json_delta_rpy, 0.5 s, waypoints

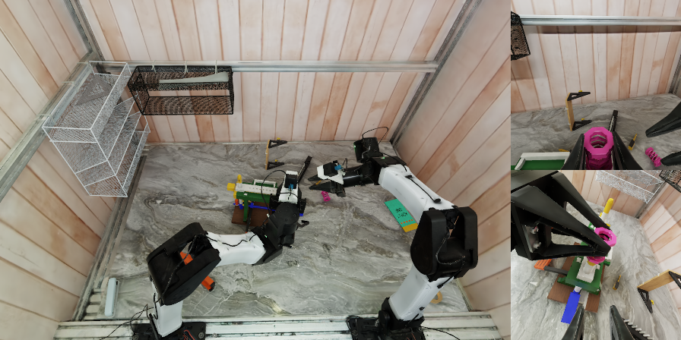R 377 -122 200, 12 89 -43, 95 2 31, 24. L 370 -46 224, 98 -18 1, -18 -98 0, 24. Camera -123 71 887, 63 -2 -78, -2 -100 0

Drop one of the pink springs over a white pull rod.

{"right": {"position": {"x": -0.1, "y": -0.1, "z": -0.1}}, "left": {"position": {"x": 1.6, "y": 0.0, "z": -23.8}, "rotation": {"roll": -1.3, "pitch": -0.4, "yaw": 0.4}, "grip": 0.00}}
